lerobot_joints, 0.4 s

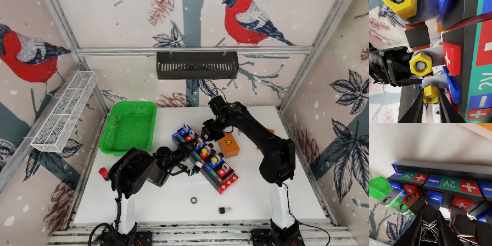R joints 28 124 119 -67 -21 83, 406 -33 149, 8 44 -89, -79 -53 -33, 24. L joints -29 114 38 78 25 103, 379 12 138, 59 -81 2, 19 12 -97, 24. Camera -111 72 887, 64 -1 -77, -2 -100 0
{"right_j1.pos": 27.7, "right_j2.pos": 123.6, "right_j3.pos": 118.8, "right_j4.pos": -67.3, "right_j5.pos": -20.9, "right_j6.pos": 82.7, "right_grip.pos": 26, "left_j1.pos": -28.7, "left_j2.pos": 114.4, "left_j3.pos": 38.1, "left_j4.pos": 78.5, "left_j5.pos": 24.7, "left_j6.pos": 103.1, "left_grip.pos": 26}

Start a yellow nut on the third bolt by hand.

{"right_j1.pos": 27.7, "right_j2.pos": 123.6, "right_j3.pos": 118.8, "right_j4.pos": -67.3, "right_j5.pos": -20.9, "right_j6.pos": 82.8, "right_grip.pos": 0, "left_j1.pos": -29.0, "left_j2.pos": 114.4, "left_j3.pos": 38.0, "left_j4.pos": 78.5, "left_j5.pos": 24.5, "left_j6.pos": 103.0, "left_grip.pos": 42}
